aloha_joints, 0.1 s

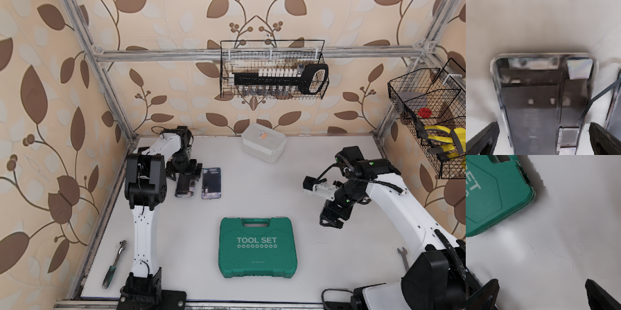R joints 12 80 71 -72 -11 -51, 247 -218 159, 10 22 -97, 90 -44 0, 91. L joints -2 133 108 -65 0 -4, 451 286 19, 2 0 -100, 3 -100 0, 90. Camera -176 18 893, 66 7 -75, 7 -100 -4
[-0.036, 2.321, 1.885, -1.126, 0.004, -0.074, 0.99, 0.213, 1.388, 1.232, -1.263, -0.186, -0.886, 0.99]

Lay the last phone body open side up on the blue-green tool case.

[-0.037, 2.334, 1.889, -1.129, -0.003, -0.077, 1.00, 0.213, 1.388, 1.232, -1.263, -0.186, -0.886, 1.00]
